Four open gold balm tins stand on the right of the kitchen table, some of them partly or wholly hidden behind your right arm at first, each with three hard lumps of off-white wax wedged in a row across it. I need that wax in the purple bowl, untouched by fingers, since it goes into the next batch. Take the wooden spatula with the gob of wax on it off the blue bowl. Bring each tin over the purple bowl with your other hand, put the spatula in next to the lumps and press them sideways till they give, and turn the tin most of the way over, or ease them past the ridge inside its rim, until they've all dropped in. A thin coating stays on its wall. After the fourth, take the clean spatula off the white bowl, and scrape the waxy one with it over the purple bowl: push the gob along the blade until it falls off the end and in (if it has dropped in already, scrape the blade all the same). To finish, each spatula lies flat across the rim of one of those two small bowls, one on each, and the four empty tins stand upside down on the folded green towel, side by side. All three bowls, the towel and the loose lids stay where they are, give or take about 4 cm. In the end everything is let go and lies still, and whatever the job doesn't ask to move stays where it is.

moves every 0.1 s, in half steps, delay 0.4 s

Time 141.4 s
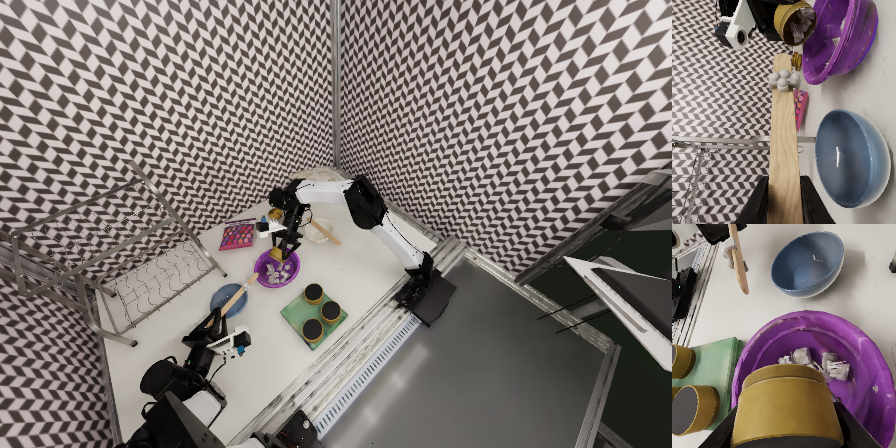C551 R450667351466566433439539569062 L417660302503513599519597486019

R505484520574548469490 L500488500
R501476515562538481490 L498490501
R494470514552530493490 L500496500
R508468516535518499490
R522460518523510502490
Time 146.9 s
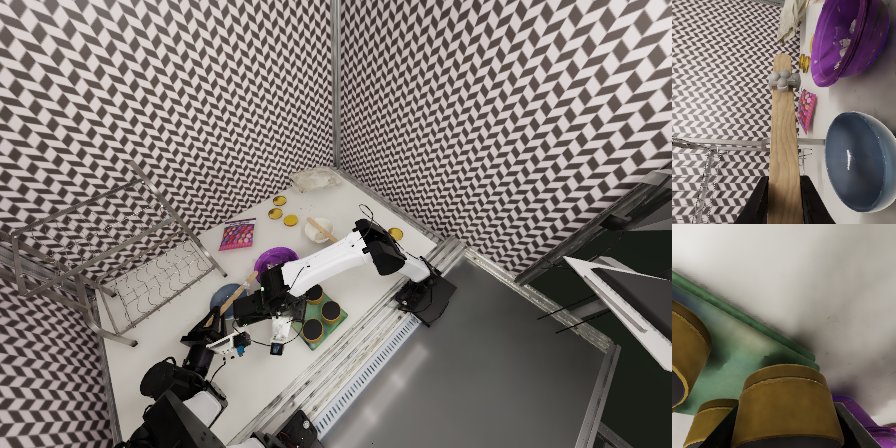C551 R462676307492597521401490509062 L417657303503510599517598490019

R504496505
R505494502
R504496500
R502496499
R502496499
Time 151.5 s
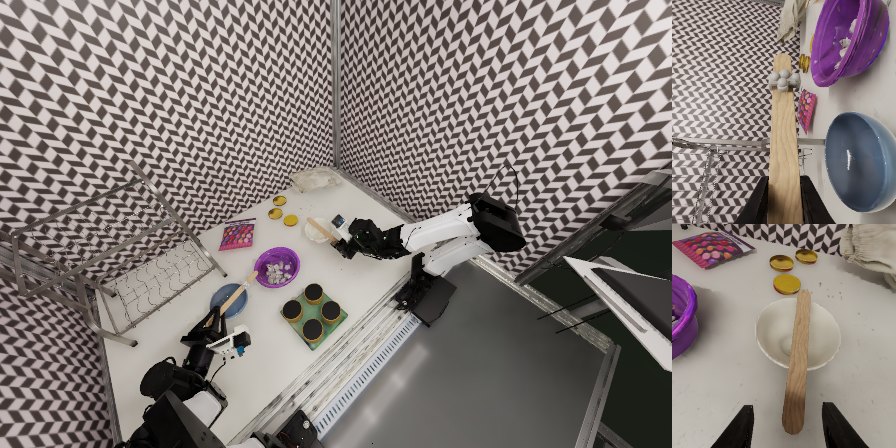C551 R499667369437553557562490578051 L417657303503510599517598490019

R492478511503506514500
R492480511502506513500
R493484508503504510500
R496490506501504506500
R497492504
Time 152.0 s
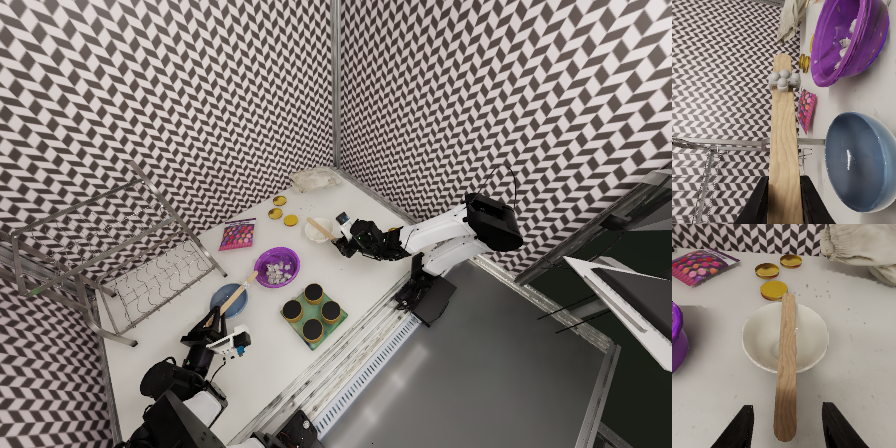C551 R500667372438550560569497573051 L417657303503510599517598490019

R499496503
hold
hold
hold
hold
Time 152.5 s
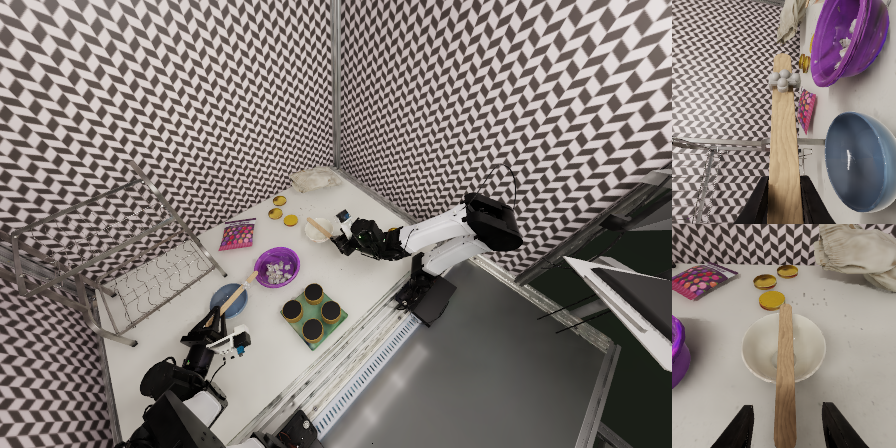C551 R499665373437546562570500571051 L417657303503510599517598490019

R483494506504500509500
R471488514508500516500
R465504519508502516500
R467516523508502516500
R477532516507502510500
R486540511507502505500
R495534503505500502500
R502530499504500498500
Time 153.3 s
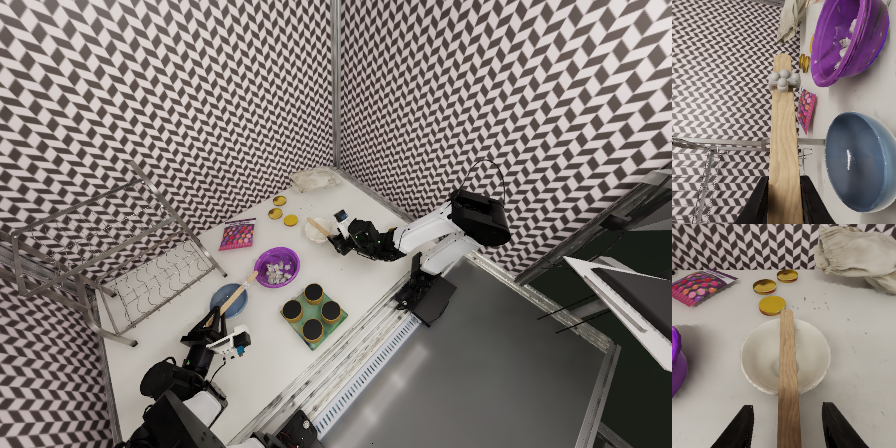C551 R496668375437544564571502570051 L417657303503510599517598490019

R503512496
R501504497
hold
R503504496
R505506496
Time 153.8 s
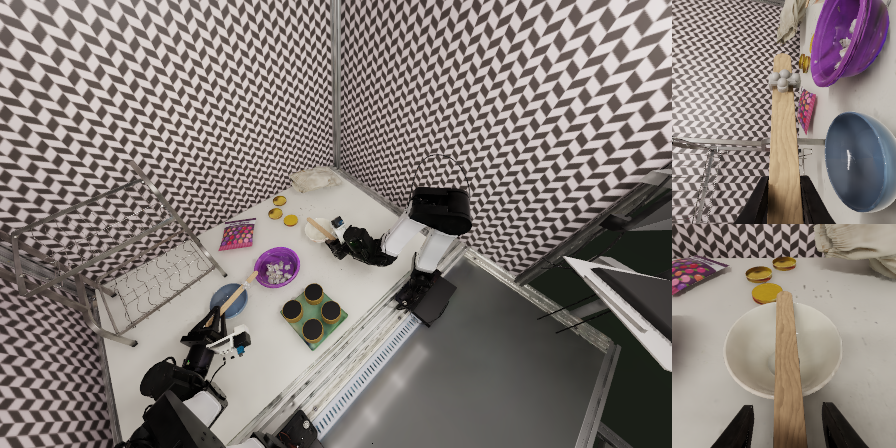C551 R494677377438544565573500569051 L417657303503510599517598490019

R505506496
R505506496
R503506496
R501504497
hold
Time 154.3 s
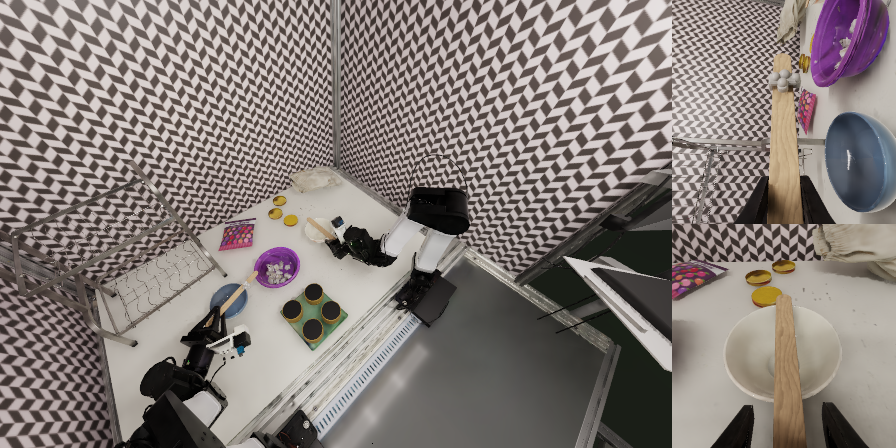C551 R494677377438543566573501568051 L417657303503510599517598490019

hold
hold
R499498498501498502460
R500498500501500502460
R500500500500500500468
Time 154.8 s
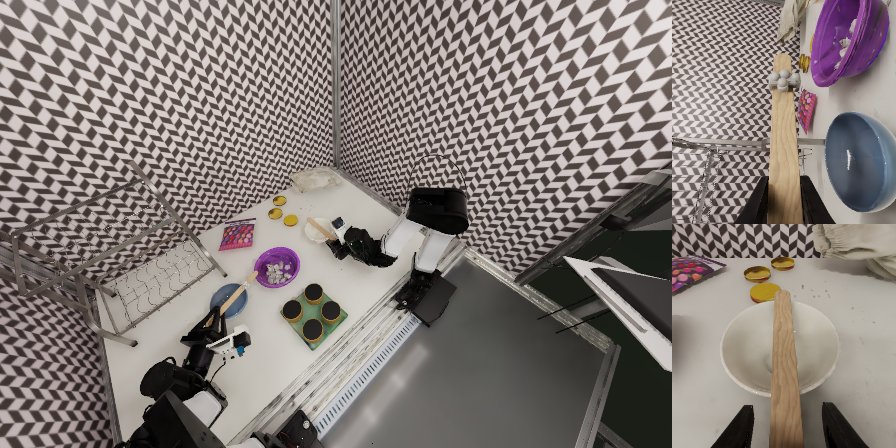C551 R495678377439543566573499568051 L417657303503510599517598490019

R498500501498500501481
R498500501498500501481
R498500501500500500481
R503494496498498496490 L501514502491494473490
R507490492498496492490 L504528505482490449490
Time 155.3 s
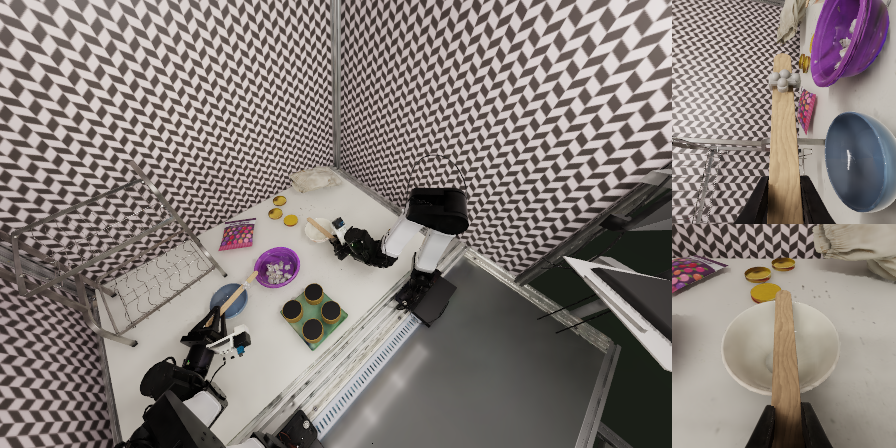C551 R495677377438543566573499569019 L417657303503510599517598490019

R503478474493484490490 L517542507474482424490
R494468456487474491490 L528550511468480411490
R477452420480454496490 L538554510463476407490
R461442392478440500490 L540558505458472405490
R451438372477430502490 L546554502455466406490
R449440363476428505490 L547550500451462408490
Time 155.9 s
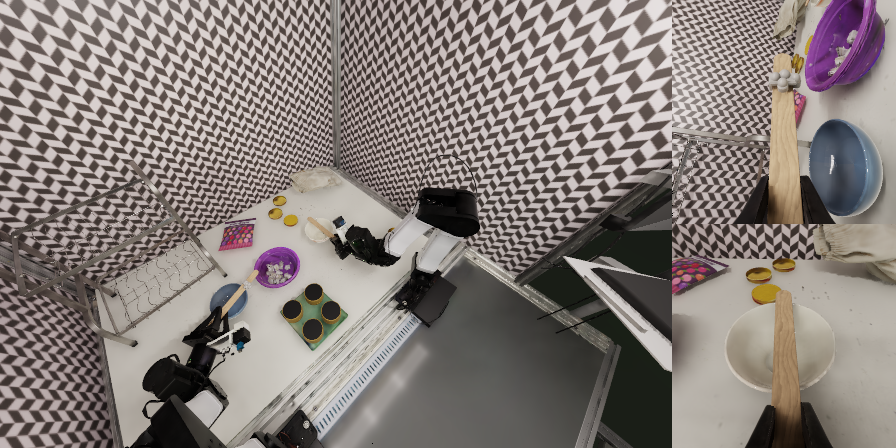C551 R496674375437544564571499570019 L419660303502516599536592485019

R446448357476426505490 L546540498449458414490
R444448354477426507490 L541530498447454419490
R440450358479430508490 L540518500447450423490
R436448364481432511490 L542512500444446427490
R443478397487450506490 L542500509445446438490
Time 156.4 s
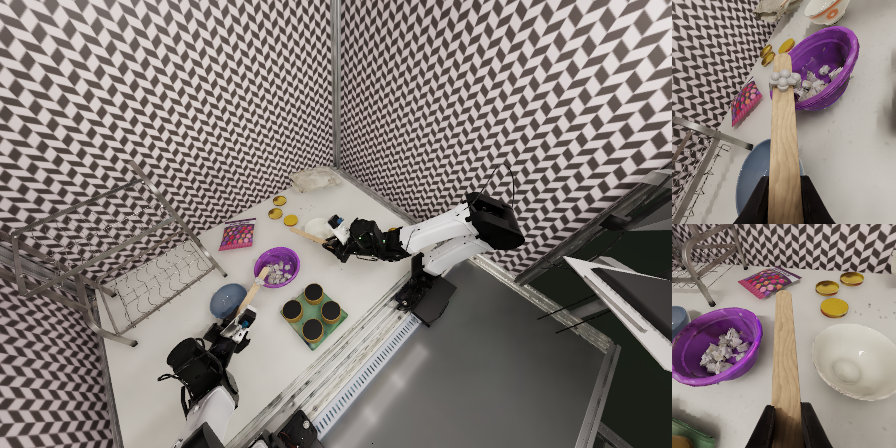C551 R488660357417544534543511590019 L430667306503537593578556474019

R453500425490466503490 L542488513447446446490
R469498455495480504490 L535476525462458463490
R477480476497488508490 L529470533474470475490
R482464486497492512490 L511490519484480486490
R486466489498494510490 L500494509491486491490
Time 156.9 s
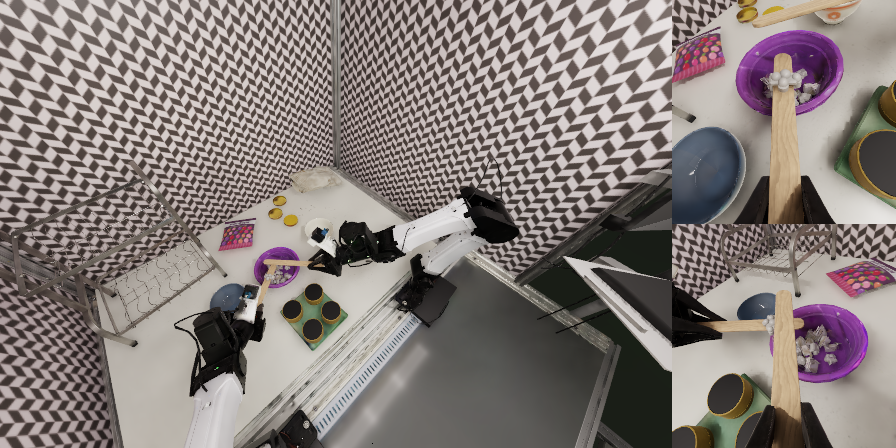C551 R478655335410544498509522597019 L440667308504559580597517483019

R486468489498494510490 L492500502494490496490
R488470488498494510490 L493498503497494499490
R488474490497494508490 L492494506
R495484494498496505490 L493492508
R498490496 L493492508
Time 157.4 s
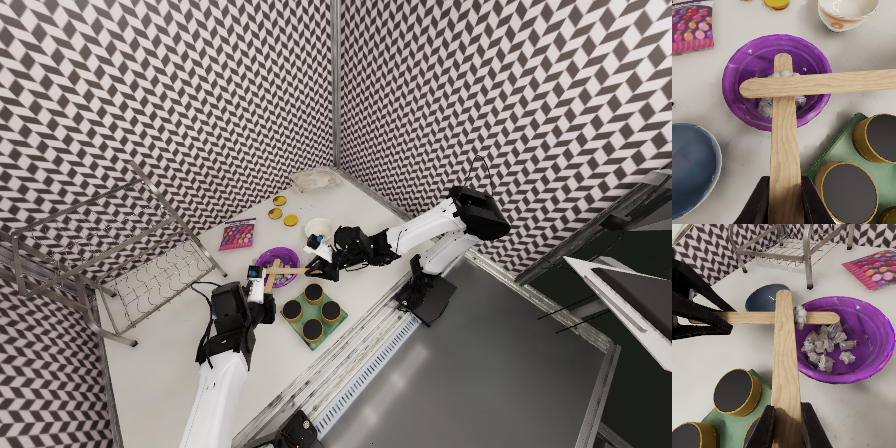C551 R476659331411546492504523597019 L447662313503570571600499496019

R500496500 L497492508
L498496505
hold
hold
hold
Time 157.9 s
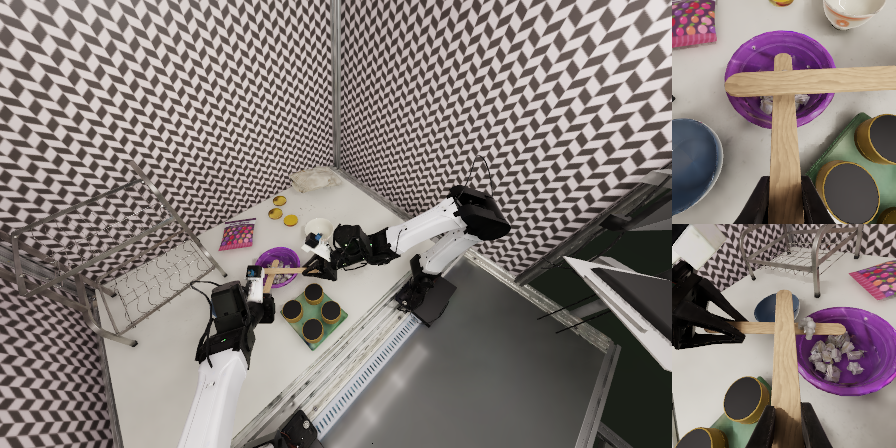C551 R474656330410543489500524597019 L446662314502571570600499498019

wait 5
R493508499501502506490
R485514496501502511490
R486540494502502508490
R495574489499502498490
R504580489499502494490
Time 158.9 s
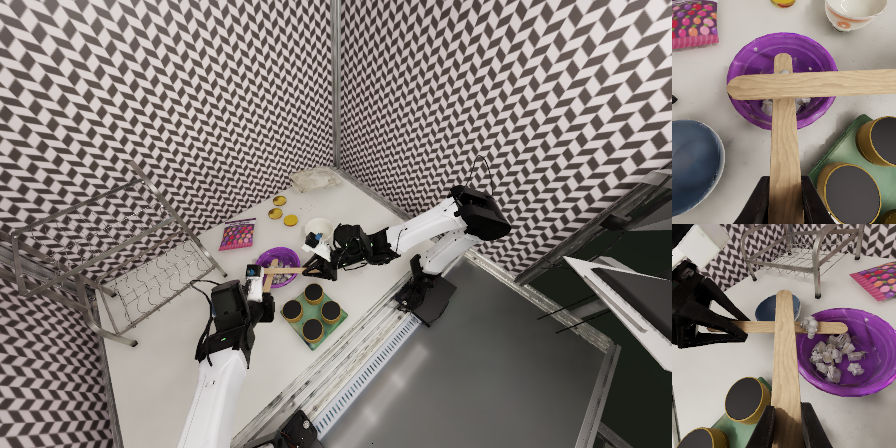C551 R474655330410542489500524597019 L446661314502571570600499499019

R506568490500502491490
R508546503500500496490
R508534512500500496490
R513538527499498494490
R513540536500498491490
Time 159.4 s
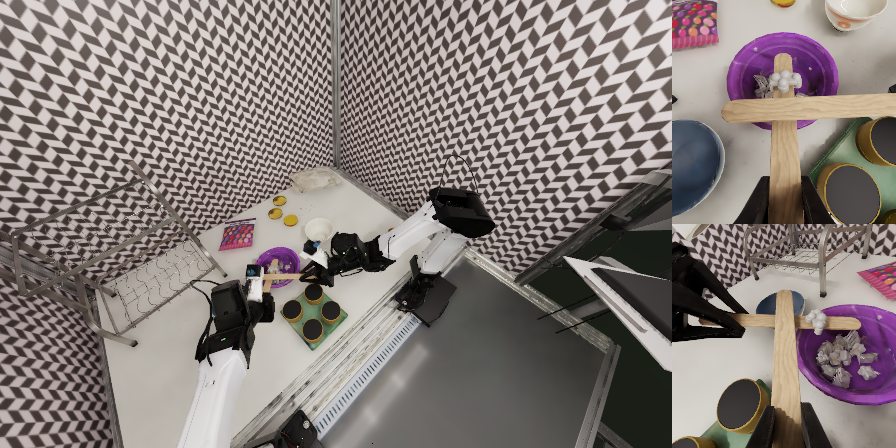C551 R471662327409539488497524597019 L446661314502571570600499499019

R515542540500498491490
R517544534500496491490
R516546537500496491490
R517546539499496489490
R516546537499496489490
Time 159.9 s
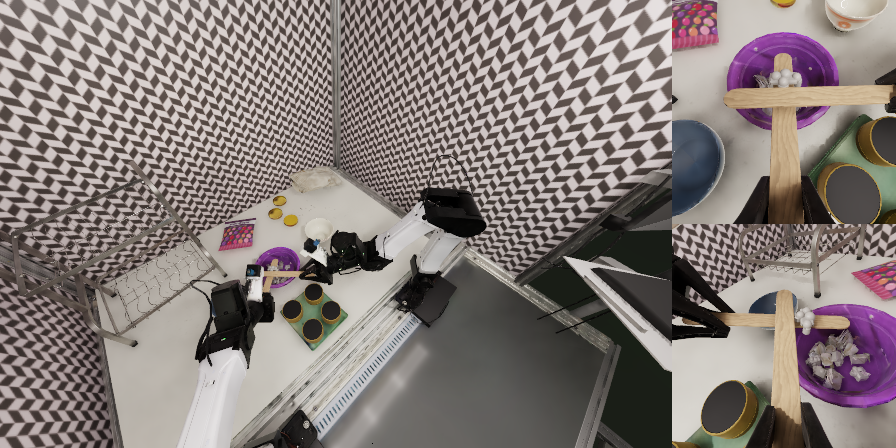C551 R470664332408538489498524597019 L446661314501571570600499499019

R517548536499496489490
R515546535499496489490
R514546538498498487490
R513548536496496487490
R514550533496496487490
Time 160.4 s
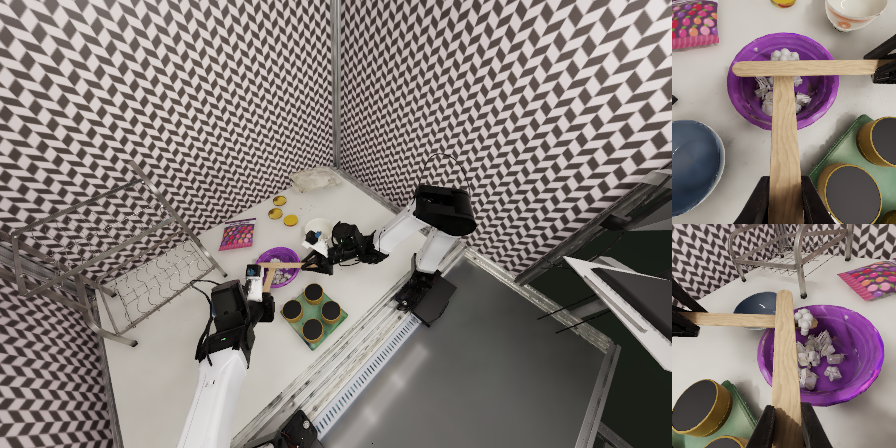C551 R471666341408537489497523597019 L446662314501571570600499499019

R516544532495496485490
R515532531495496485490
R514528520493496486490
R510508520495498489490
R506490522497498493490
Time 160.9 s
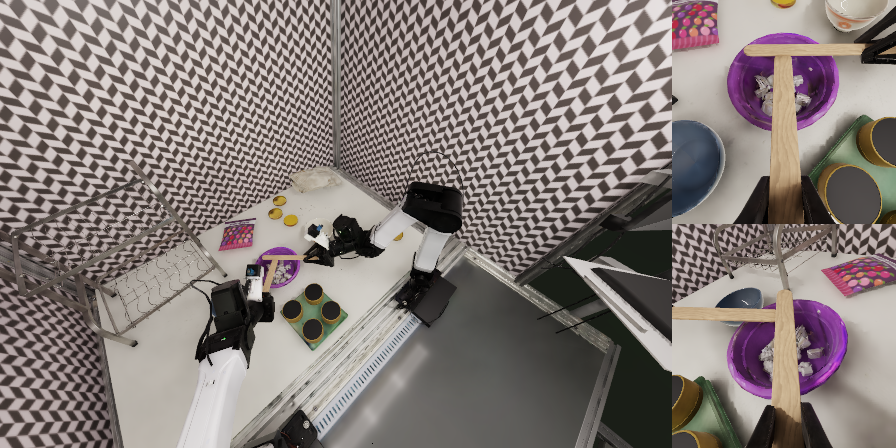C551 R472670350408539490499523597019 L446661314501571570600499499019

R505490515497498493490
R505494506497498495490
R510514493496496491490
R514524491495498489490
R512522492494498492490
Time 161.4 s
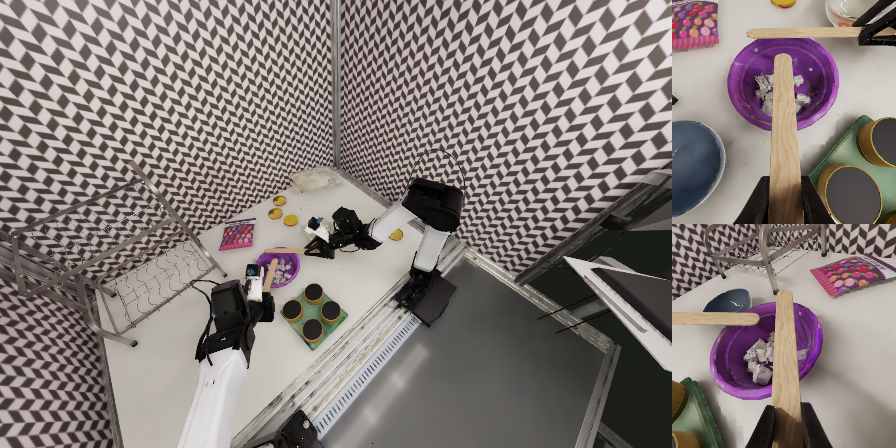C551 R472668357409540491500523597019 L446661314501571571600499499019

R510520493495498494490
R510518493495498494490
R509518496497500493490
R507516497497500495490
R506512499
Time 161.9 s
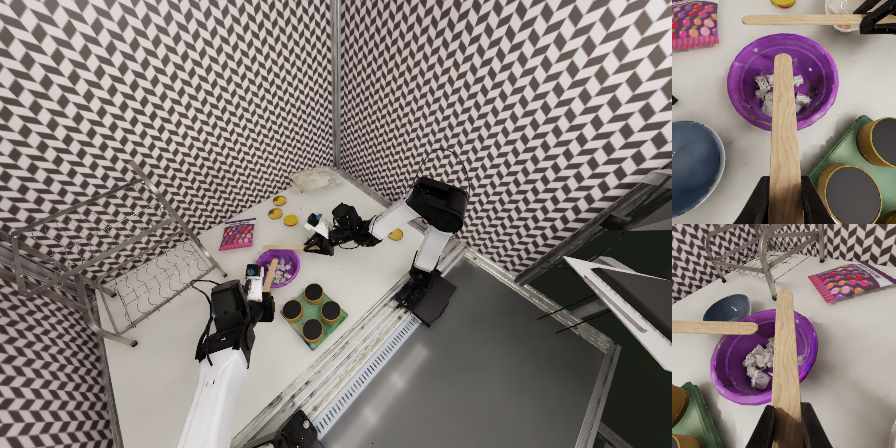C551 R471666358409540490500523597019 L446661314501571571600499499019

R504508500
R504506500
R502506499
hold
hold
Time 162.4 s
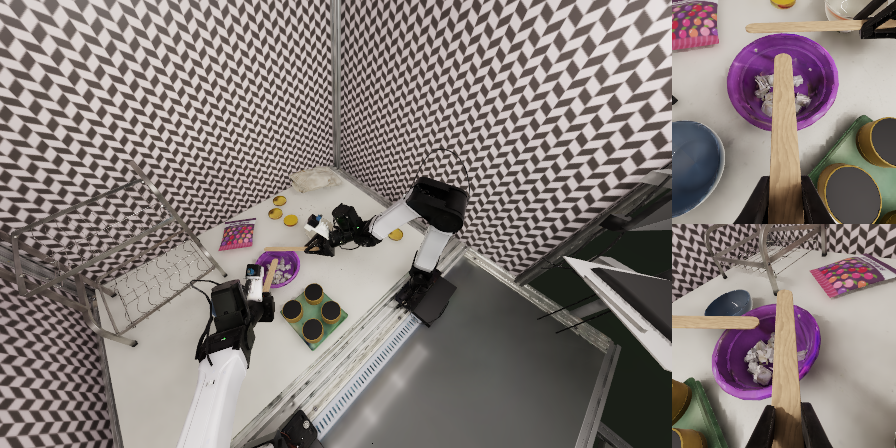C551 R472667357410542489500524597019 L446661314502571571600499499019

hold
R515502517505520496490
R530500534509542491490
R549490550515560490490
R557472561521572492490
R561470570522576496490 L479484488508482503490
R565480575522580494490 L456470479519466506490
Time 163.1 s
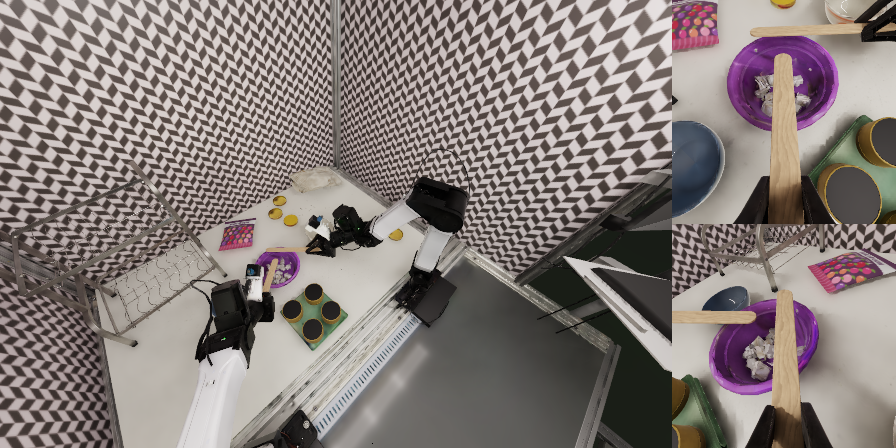C551 R474669358410544492503524597019 L446661314502571571600499499019

R567490579520580495490 L419476470531446509490
R567490579521580497490 L390494471539434512490
R558492574521576501490 L374522474540428509490
R552494566521570503490 L372530480543428510490
R533502550517552507490 L393536485542436509490
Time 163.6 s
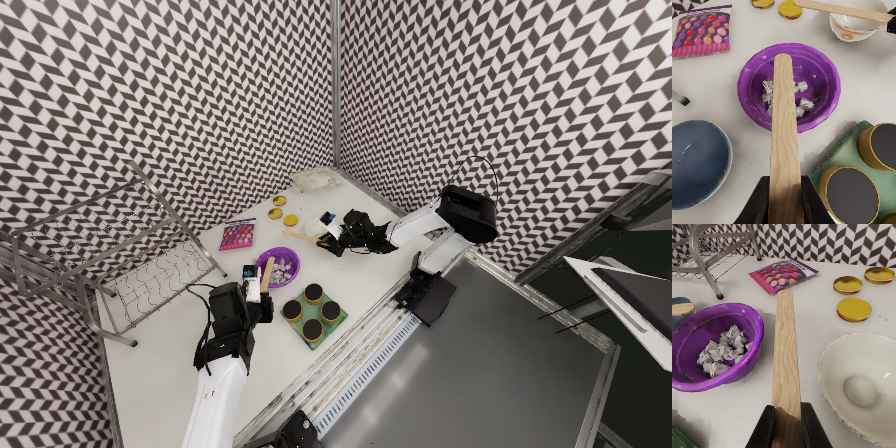C551 R484666365416546530539511591019 L444658313496566575600501505019

R521512539512534510490 L408544489537444508490
R510516526508520512490 L434546492526462507490
R503514516506514513490 L450542493519476506490
R499510512505510511490 L467532496514484506490
R501508511503510507490 L478532495509490505490
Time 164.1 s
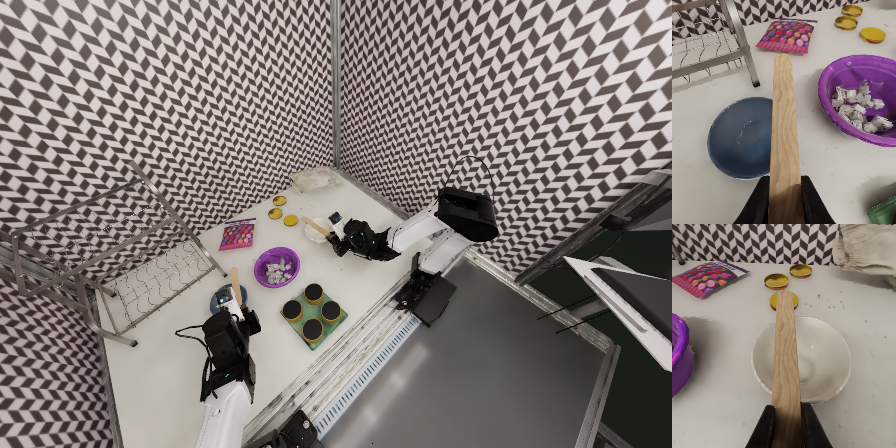C551 R492669374433546559566500575019 L428666306467553578592501539019

R503502512503510505490 L488534490503492501490
R506498508502508504490 L491536486498492501490
R508498507502508504490 L493526486498492501490
R507498505501508502490 L493520486498492501490
R507498505501508502490 L491510486500492500490
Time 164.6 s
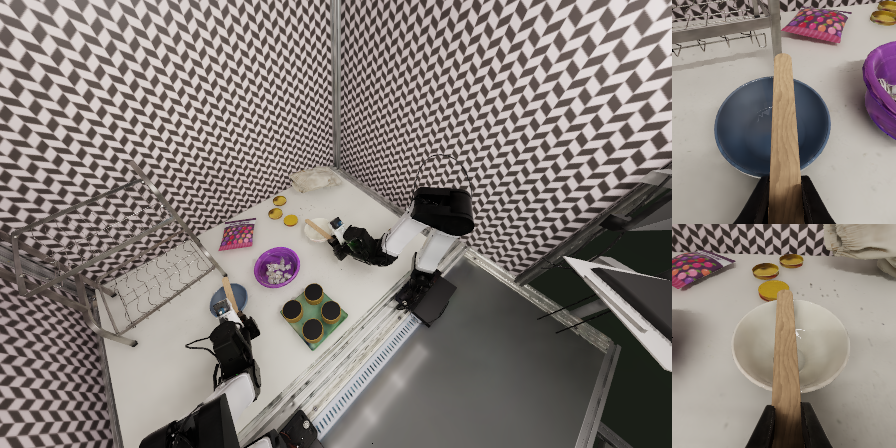C551 R494677375437545563570499571019 L421679305456549575586499551019

R505498506501508502490 L491510486500494500490
R506498508501508502490 L493512486498494501490
R504498505 L495514485497494499490
R502498504 L496512487497494499490
L496508491
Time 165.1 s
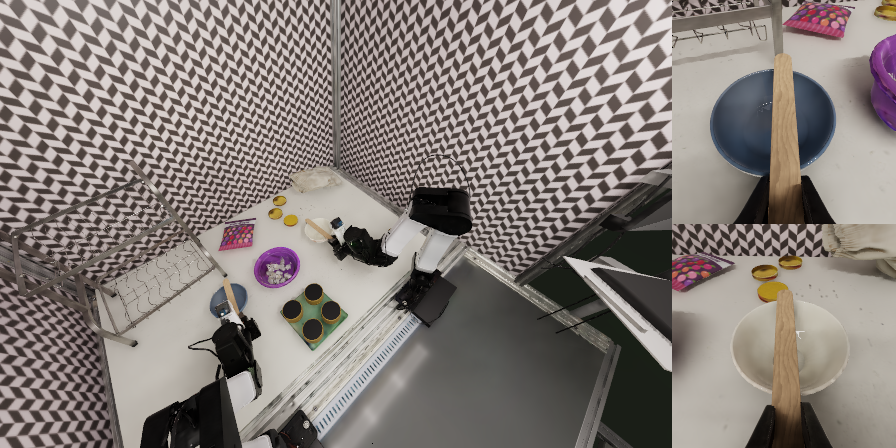C551 R494677376437544564571500571019 L421681305456549575586499551019

L496504495
L496502497
hold
hold
hold
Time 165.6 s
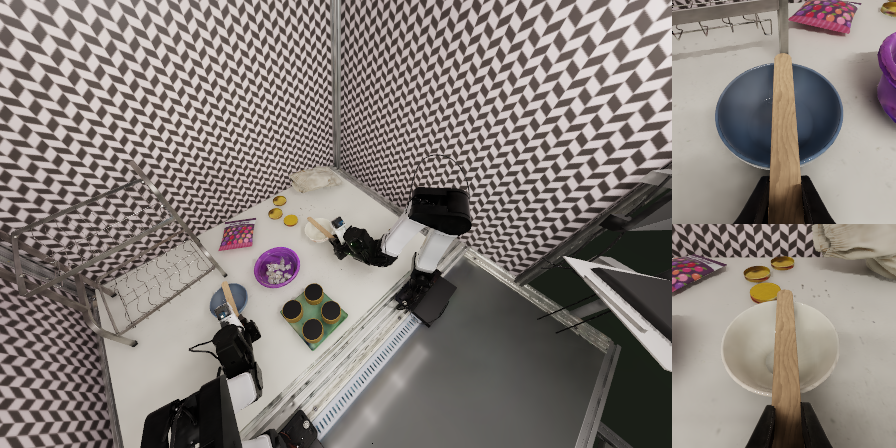C551 R495677377439544566573500568019 L420683304454550574585499553019

hold
hold
hold
R497498499500498500526 L502502499500500500527
R497498499500498500526 L502502499500500500527
R497498499500498500522 L502502499500500500522
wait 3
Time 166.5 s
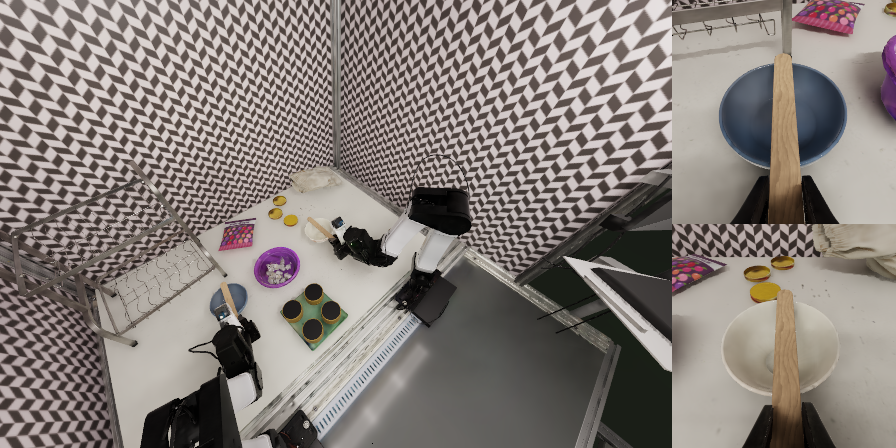C551 R495677377439544566573500568033 L420683303453550573584499554033

R514504493493500486500 L509508487485502492500
R530510488487500473500 L518516469470502484500
R531476485485500474500 L520480468470502484500
R525446483485502478500 L516442474478502486500
R513430485490500489500 L512422488490502494500
R505432487495500498500 L509426496498502496500
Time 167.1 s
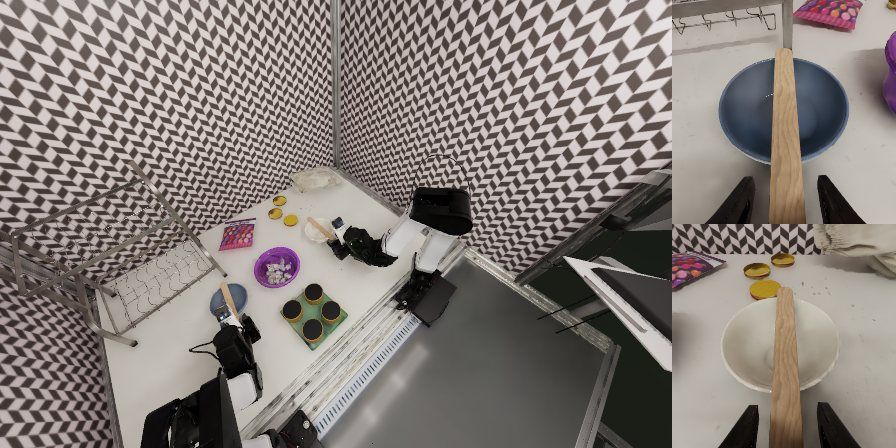C551 R496677376440546565573498568044 L420684302454553572584500554045

R508474489495500494500 L510466493496502495500
R510500493494502492500 L508492494493500495500
R507506497495502494500 L506502495493502495500
L504496500
R500494500 L502490504
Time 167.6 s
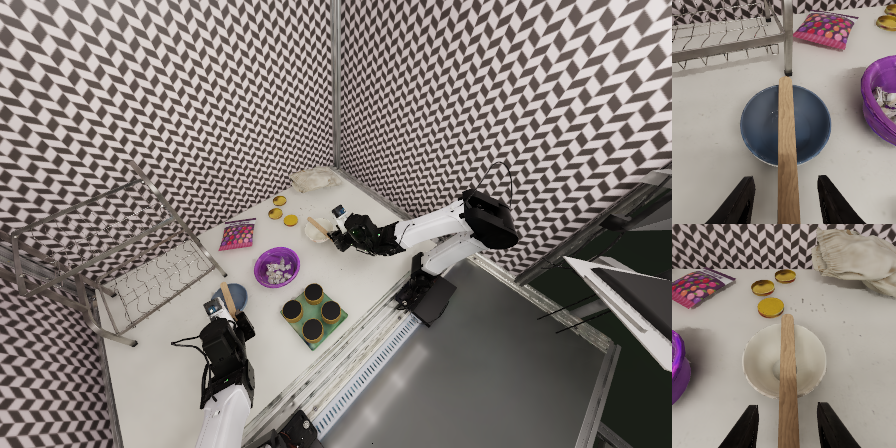C551 R496662374439548563572500569044 L421669301454554571584500554045

R498492501 L503486505
R497490499 L501484506
R497492499 L500488504
R498494501 L501492502
hold
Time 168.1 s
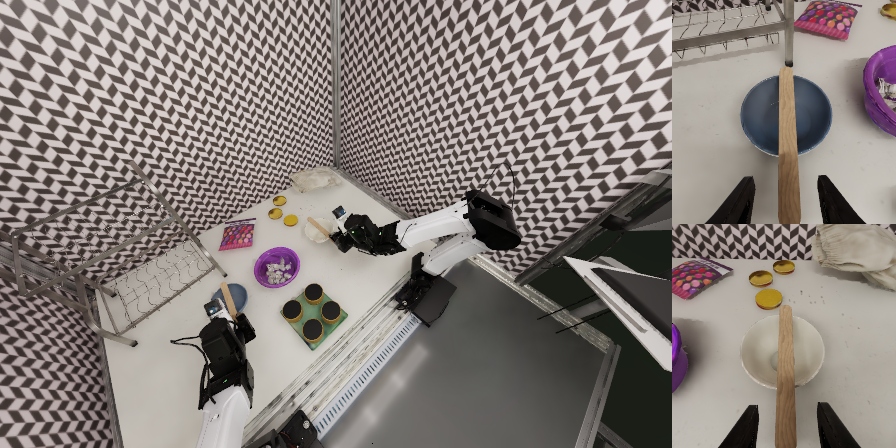C551 R497663374441552563572499569044 L422670299456558568584500555045

hold
hold
hold
hold
hold
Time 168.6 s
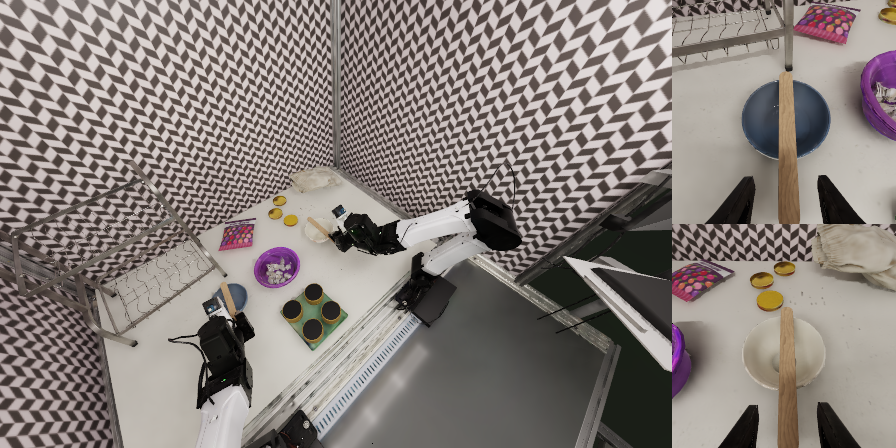C551 R497662373441551562573500569044 L421668300456558569584500555045

hold
hold
hold
hold
hold
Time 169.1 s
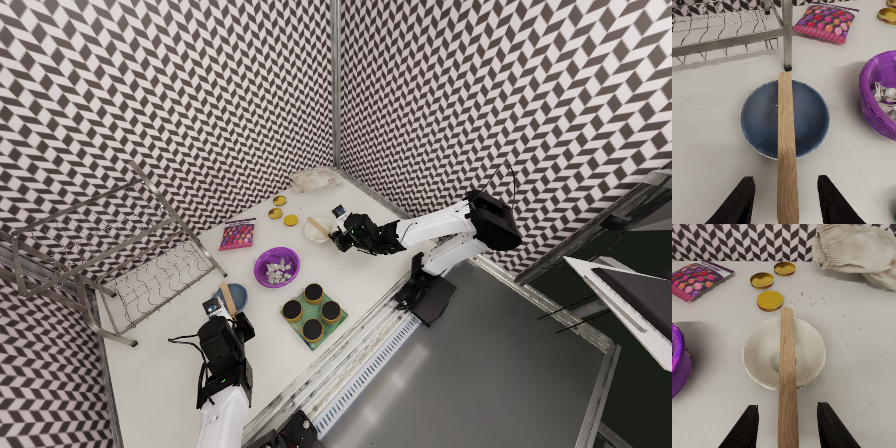C551 R497662374441551562573500569044 L422668300456558569584499554045

hold
hold
hold
hold
hold
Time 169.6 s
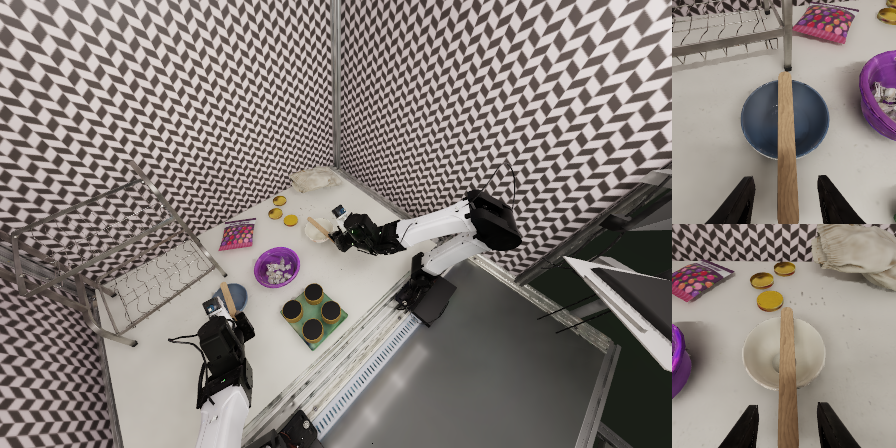C551 R497662374441551562573500569044 L422668300456558569584499554045

done
